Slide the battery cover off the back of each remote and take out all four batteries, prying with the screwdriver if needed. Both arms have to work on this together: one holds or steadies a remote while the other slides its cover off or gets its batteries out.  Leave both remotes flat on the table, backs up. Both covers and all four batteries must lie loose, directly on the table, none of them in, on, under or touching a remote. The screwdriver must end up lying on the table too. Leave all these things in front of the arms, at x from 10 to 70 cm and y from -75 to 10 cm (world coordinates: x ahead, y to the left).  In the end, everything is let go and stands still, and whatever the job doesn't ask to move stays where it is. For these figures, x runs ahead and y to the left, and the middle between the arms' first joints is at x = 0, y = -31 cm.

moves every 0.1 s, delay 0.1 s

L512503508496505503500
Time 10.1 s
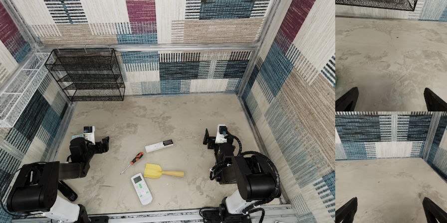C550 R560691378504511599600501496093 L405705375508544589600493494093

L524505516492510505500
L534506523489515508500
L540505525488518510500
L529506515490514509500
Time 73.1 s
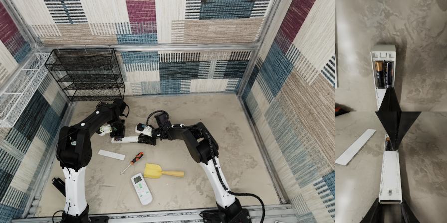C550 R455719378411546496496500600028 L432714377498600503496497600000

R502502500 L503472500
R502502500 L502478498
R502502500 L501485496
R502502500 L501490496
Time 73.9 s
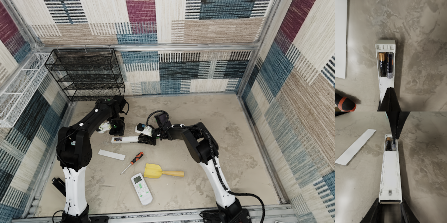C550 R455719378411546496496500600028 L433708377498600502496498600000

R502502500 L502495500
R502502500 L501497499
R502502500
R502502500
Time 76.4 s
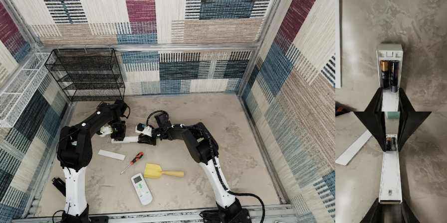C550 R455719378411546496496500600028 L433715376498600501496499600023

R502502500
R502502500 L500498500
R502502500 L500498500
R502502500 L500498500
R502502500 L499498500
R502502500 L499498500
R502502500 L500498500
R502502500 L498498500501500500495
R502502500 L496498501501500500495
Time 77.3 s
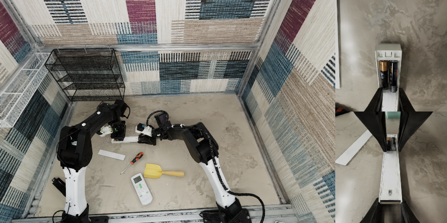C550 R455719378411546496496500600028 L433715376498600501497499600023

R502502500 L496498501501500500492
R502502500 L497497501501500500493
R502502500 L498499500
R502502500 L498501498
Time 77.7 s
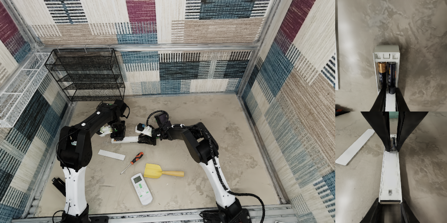C550 R455719378411546496496500600028 L433715377498600502497498600014

R502502500 L498503498
R502502500 L498504497
R502502500 L498503497
R502502500 L498503497
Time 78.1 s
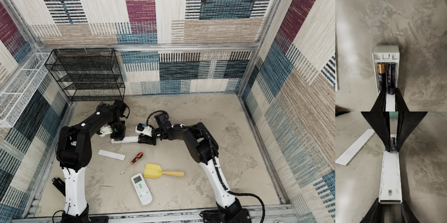C550 R455719378411546496496500600028 L433716377498600503497497600013

R502502500 L498503497
R502502500 L498503497
R502502500 L498503497
R502502500 L498503497
R502502500 L498503497
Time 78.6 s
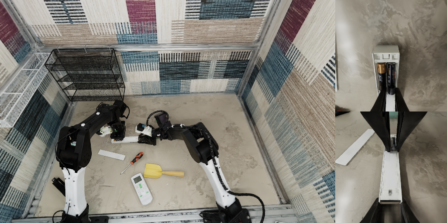C550 R455719378411546496496500600028 L433716377499600503497497600013

R502502500 L498503497
R502502500 L498503498
R502502500 L498503498
R502502500 L498503498
R502502500 L498503498
R502502500 L498503498
R502502500 L498503498498499501495
R502502500 L498503498498499501495
R502502500 L498503497498499501495
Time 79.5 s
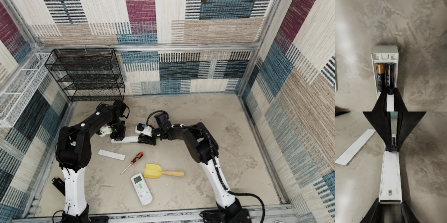C550 R455719378411546496496500600028 L433716377499600504497496600011

R502502500 L498503497498500501495
R502502500 L498503497498500501495
R502502500 L498503497498500501495
R502502500 L500499497498499501506
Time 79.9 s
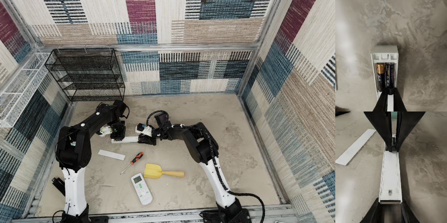C550 R455719378411546496496500600028 L433716377499600504497496600009

R502502500 L501496497
R502502500 L502489498
R502502500 L503482498
R502502501 L503475499
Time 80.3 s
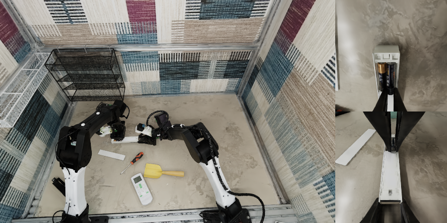C550 R455719378411546496496500600028 L432715376499600502497498600009

R503502501 L503469501
R503502502 L504474503
R503502501 L506479509505500499500
R503502501 L507484511507500498500
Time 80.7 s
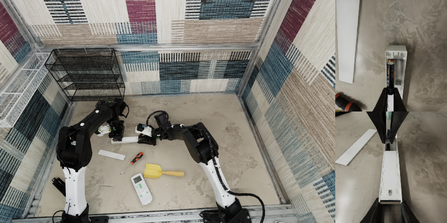C550 R455719378411546496495500600028 L431711373496600495496505600009

R503502501 L508485514508500498500
R503502501 L508486516509500497500
R503502501 L508486516509500497500
R503502501 L508487515509500498500
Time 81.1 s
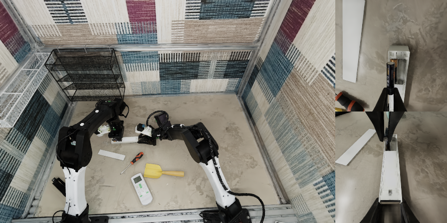C550 R455719378411546496495500600028 L431711372496600494496506600009

R503502501 L507488513508500498500
R503502502 L505490510506500498500
R503502502 L503491507505500498500
R503502502 L502492504503501499500
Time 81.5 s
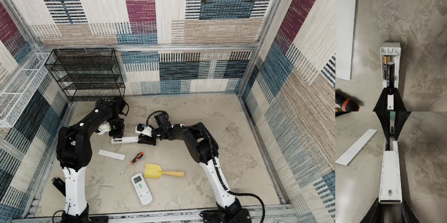C550 R455719378411546496495500600028 L432709376497600499495501600009

R503502501 L502494502
R503502501 L501498500
R503502502 L501501498
R503502501 L500502497
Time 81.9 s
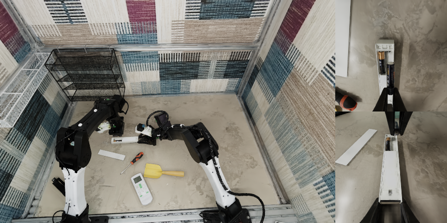C550 R455719378411546496495500600028 L432707377498600502495498600009

R503502501 L500502497
R503502501 L500502497
R503502502 L500502497
R503502501 L500502497
R502502501 L500502497
R503502501 L500502498
R503502502 L500502498
R503502502 L500502498
R503502501
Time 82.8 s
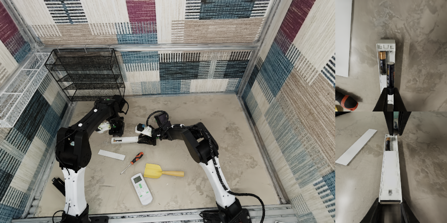C550 R455719378411546496495500600028 L432707377498600502496498600009

R503502502 L500502499
R503502502 L494500507500503501500
R503502501 L488499514501506503500
R503502501 L478501525502510505500
R503502502 L469508532501513508500
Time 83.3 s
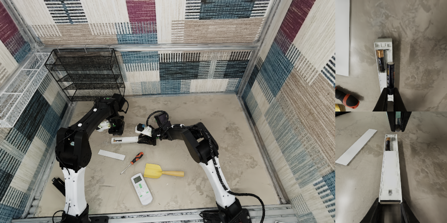C550 R455719378411546496495500600028 L432705379498600504501496600009

R503502502 L465515529499513509500
R503502501 L462521525498514510500
R503502501 L465522521497514510500
R502502501 L468521520498514510500
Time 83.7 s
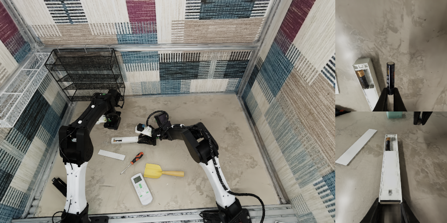C550 R455719378411546496495500600028 L424707388493600506513495599009

R503502501 L472519518498511508500
R503502501 L478521511498508507500
R503502501 L484522509499505505500
R503502501 L488523507500503504500
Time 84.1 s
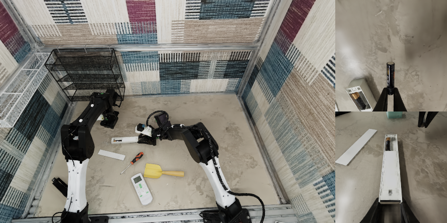C550 R455719378411546496495500600028 L417710392488599505524498597009

R503502501 L489525507500502504500
R503502502 L489526506499501503500
R503502501 L489522506500500503500
R503502502 L490523505500499503500
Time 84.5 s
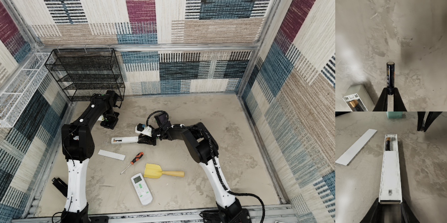C550 R455719378411546496495500600028 L417713392487599506527498596009

R503502502 L490524504499499503500
R503502501 L491523505500499503500
R503502501 L491521505
R502502501 L491520504499498503500
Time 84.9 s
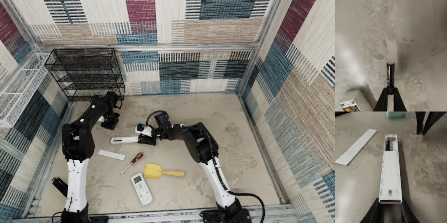C550 R455719378411546496495500600028 L416715393487599506528498596009

R503502502 L491517504499498502500
R503502501 L491516504
R503502501 L491514504
R503502501 L491513504
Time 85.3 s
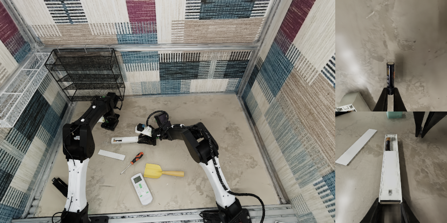C550 R455719378411546496495500600028 L416717392487599505528498596009

R503502501 L492512504
R503502501 L495508503
R503502502 L498503502
R503502502
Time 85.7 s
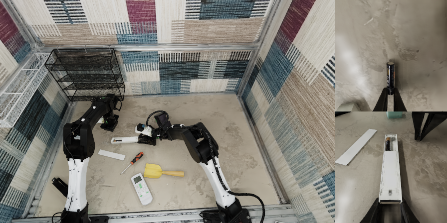C550 R455719378411546496495500600028 L414720393486599505526499596009

R503502501
R503502501
R503502501
R503502501
R503502501 L501500499500500500517
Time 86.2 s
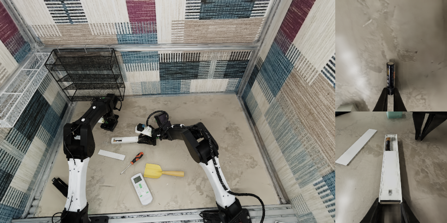C550 R455719378411546496495500600028 L414720394485599505526499596009

R503502502 L501500499500500500517
R503502501 L501500499500500500511
R503502501
R503502501
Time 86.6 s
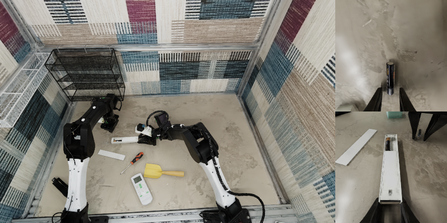C550 R455719378411546496495500600028 L414720394485599505526499596025

R503502501
R503502501 L500490499
R503502502 L500479499
R503502502 L502471496499508500527
R503502502 L505466494499515499527
R503502501 L507470488497522499514
R503502501 L509470487497526498500
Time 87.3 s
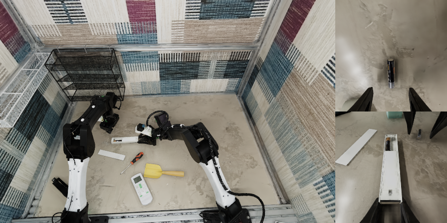C550 R455719378411546496495500600028 L414717393485599504532501595051

R503502502 L512468487498528497500
R503502501 L515469485499530496500
R502502501 L516473483498530496500
R503502501 L516476483498531495500
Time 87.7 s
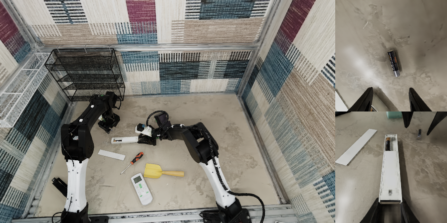C550 R455719378411546496495500600028 L415713390486599503554505584051

R503502501 L516478485499531495500
R503502501 L515479485499531495500
R503502502 L516480487500531494500
R503502501 L516480489501531494500
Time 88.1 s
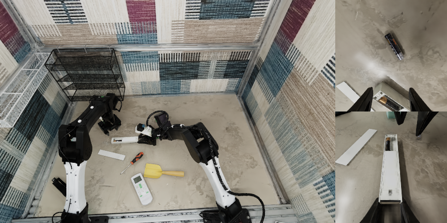C550 R455719378411546496495500600028 L417712386489599501573507568051

R503502501 L516481489502531494500
R503502501 L516482489502531494500
R503502501 L516483489503530493500
R503502501 L516484490503530493500
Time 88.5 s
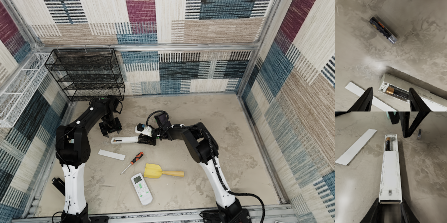C550 R455719378411546496495500600028 L420711381493600499590507542051

R503502502 L515486490503530493500
R503502502 L515487492504528493500
R503502501 L514487495504523494500
R503502502 L512489499505516495500
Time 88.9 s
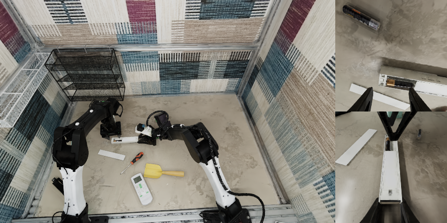C550 R455719378411546496495500600028 L423712377496600498598504517051

R503502501 L511491502505511495500
R503502501 L509493502505507495500
R503502501 L508493503505506495500
R503502501 L508493504505505496500
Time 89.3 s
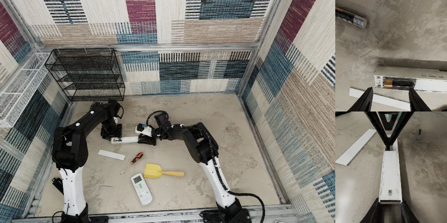C550 R455719378411546496495500600028 L424714376497600498600503508051

R503502501 L508490504505504496500
R503502501 L508488504505503496500
R503502502 L508487504505502496500
R502502501 L508486503505502496500
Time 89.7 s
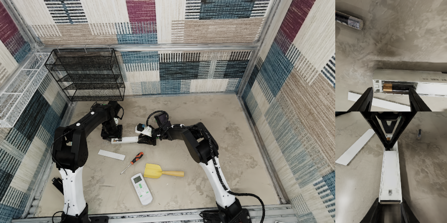C550 R455719378411546496495500600028 L424715376497600499600503506051

R503502501 L508485503504502496500
R503502502 L508485503504502496500
R503502501 L507486503504502497500
R503502501 L505490502503501497500
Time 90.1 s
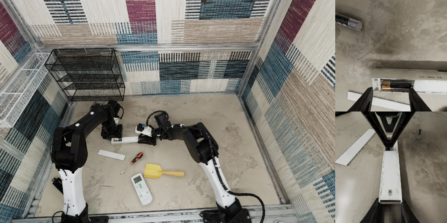C550 R455719378411546496495500600028 L425714376499600501600501505051

R503502501 L503495502
R503502501
R503502502 L499502501
R503502502 L499502501
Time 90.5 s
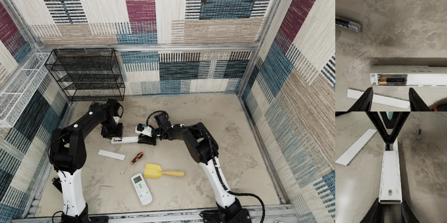C550 R455719378411546496495500600028 L426711377501600503600499504051

R503502501 L499502501
R503502501 L499502501
R503502501 L499502500
R503502501 L499502500
R503502502 L499502500
R503502501 L499502500
R503502501
R503502502 L500506499
R503502501 L500510498
R503502502 L499511498
R503502501 L499512496
R503502501 L499512498
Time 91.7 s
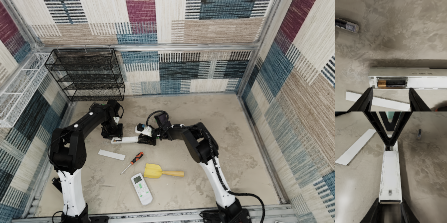C550 R455719378411546496495500600028 L426713377501600504600498504051

R503502502 L500513497
R503502501 L499513498
R503502501 L499514498
R503502501 L499511499
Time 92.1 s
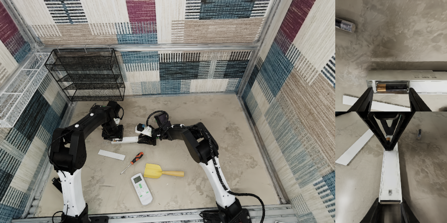C550 R455719378411546496495500600028 L426715377501600504600498504051

R503502502 L500509498
R503502501 L499508498
R503502502 L499508497
R503502501 L499508497
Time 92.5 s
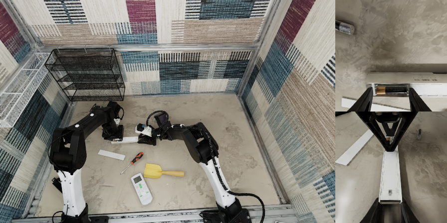C550 R455719378411546496495500600028 L426716377502600505600498504051

R503502501 L499508496
R503502501 L499507496
R503502501 L499507497
R503502502 L499506497
R503502501 L499506497
R503502501 L499506497
R503502501 L500506497
R503502502 L500506497
R503502501 L500506497
R503502501 L499506497
R503502501 L499506497
R502502501 L499506497
R503502501 L499505497
R503502501 L499506497498500501495
R503502501 L499506497498500501495
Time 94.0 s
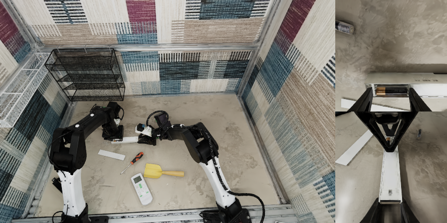C550 R455719378411546496495500600028 L426716377501600505600498504050

R502502501 L500506497498500501494
R503502501 L500505497498500500494
R503502501 L500505497498500500494
R503502501 L499505497498500500494
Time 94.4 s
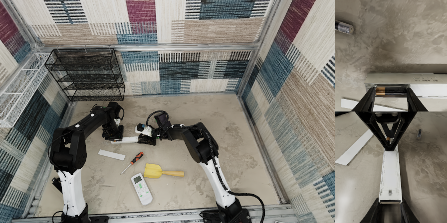C550 R455719378411546496495500600028 L426716377501600505600499504044

R503502502 L499506497498500500494
R503502501 L499506497498500500495
R503502501 L500506497498500501495
R503502501 L500505497498500504507
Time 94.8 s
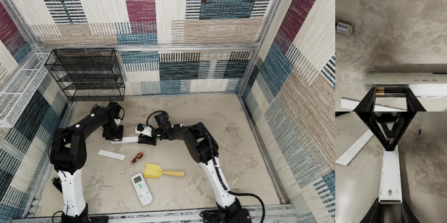C550 R455719378411546496495500600028 L426716377501600505600499503042

R503502502 L500504497498500508500
R503502501 L499503497497499512500
R503502501 L499502497497499516500
R502502501 L499502497498499518500
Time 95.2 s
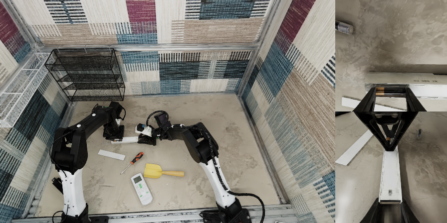C550 R455719378411546496495500600028 L426716377496600504600503503042

R503502501 L499502497498499518500
R503502502 L499502497498498516514
R503502501 L499503497498498515512
R503502501 L499503497498498510507
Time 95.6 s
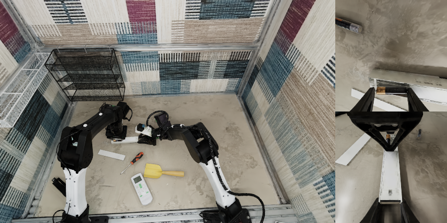C550 R455719378411546496495500600028 L426714377479598503598520503050

R503502501 L501503497498499505500
R503502501 L501504497
R503502502 L501504497
R503502501 L500498497498499495500
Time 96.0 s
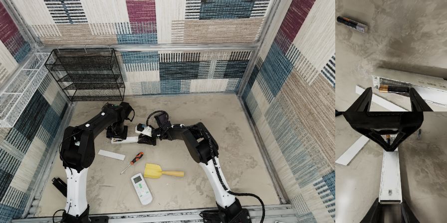C550 R455719378411546496495500600028 L425714377474597503597526503054

R503502501 L499492497498499490500
R503502501 L498488497499495486495
R503502502 L498483497501491483495
R503502502 L498482497503484487494
R503502501 L497481498504479491494
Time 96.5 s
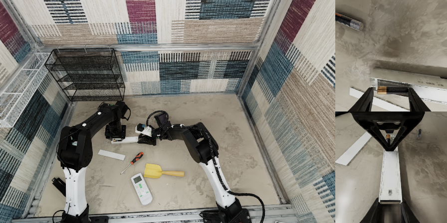C550 R455719378411546496495500600028 L426715377486599500599514508049

R503502502 L496480499505475495494
R503502502 L495479500506472497494
R503502501 L493479500506470498494
R503502501 L493479501507469499494
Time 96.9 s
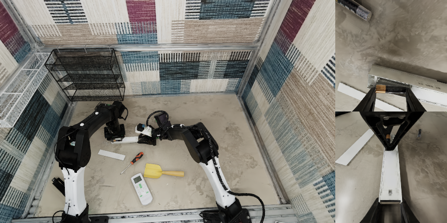C550 R455719378411546496495500600028 L426715375492600499595508529041

R503502501 L493479502507469499494
R503502501 L493479503507469499494
R503502502 L493479503507469499494
R503502502 L492480503507468499494
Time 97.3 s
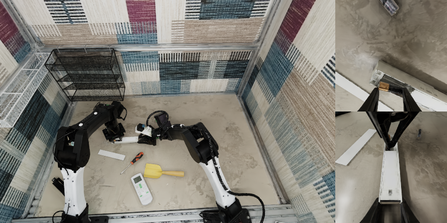C550 R455719378411546496495500600028 L425715374493600498584507554033

R503502502 L491479504507468499495
R503502501 L490479504506468499500
R502502501 L490479504506468499500
R503502501 L492479503506469499500
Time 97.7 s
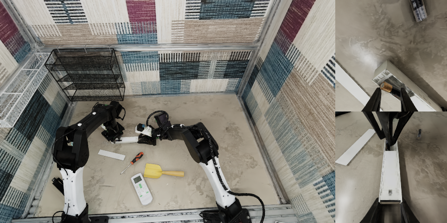C550 R455719378411546496495500600028 L424715374495600498565505575028

R503502502 L495479503506469498500
R503502502 L497477504507469498500
R502502502 L497477504507469497500
R503502502 L497476504507469497500
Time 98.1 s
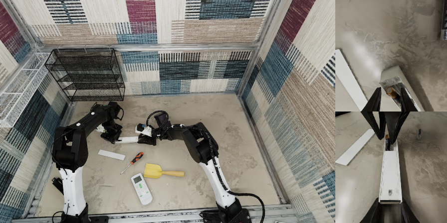C550 R455719378411546496495500600028 L423716373495600497542505591028

R503502502 L498474505507469497500
R503502502 L498473506507469497500
R503502501 L499476506507473497500
R503502501 L498479506507477497500
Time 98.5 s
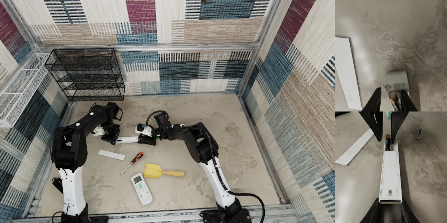C550 R455719378411546496495500600028 L423717372496600496515505599028

R503502502 L497480506507482498500
R502502501 L496483505507488499500
R503502501 L495484505506492500500
R503502502 L494485505506494501500
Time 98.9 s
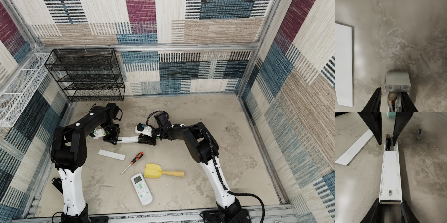C550 R455719378411546496495500600028 L424718372499600497501503600028

R503502501 L494487504505496501500
R503502501 L494486504505496501500
R503502502 L494486504505497501500
R503502502 L494486504504497501500
